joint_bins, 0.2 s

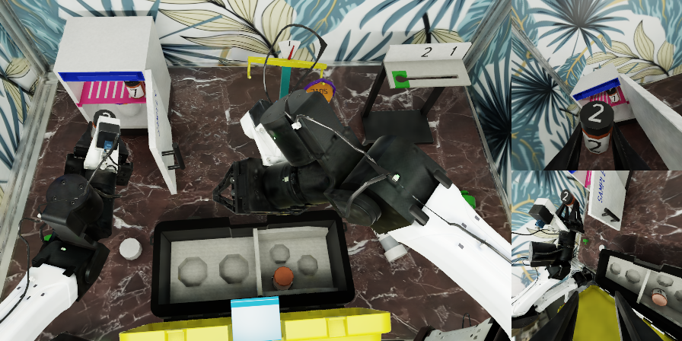R joints 50 89 104 -63 -17 46, 219 28 330, 17 68 -71, 23 -73 -65, 48. L joints -15 64 29 34 -21 26, 378 265 253, 99 10 -4, 7 -89 -44, 37. Camera -3 -2 843, 45 0 -89, -1 -100 0

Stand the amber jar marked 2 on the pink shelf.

133 124 117 122 139 130 128 137 148 129 146 133 112 71
